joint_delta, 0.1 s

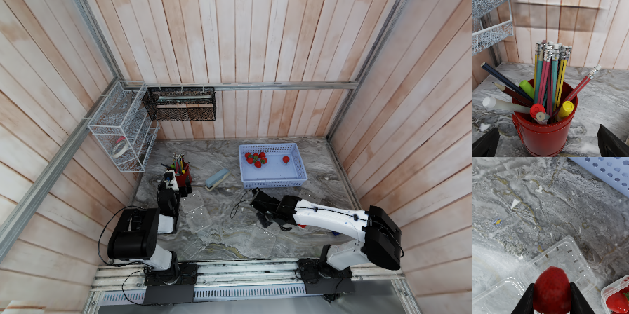R joints 57 81 52 -43 17 24, 202 -86 100, 40 8 -92, 48 -87 13, 33. L joints 0 89 14 65 -3 -4, 377 316 130, 98 6 -17, 7 -100 4, 94. Camera -125 51 900, 63 -2 -78, -3 -100 -1

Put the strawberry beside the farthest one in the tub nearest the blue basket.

R629483457509559651497
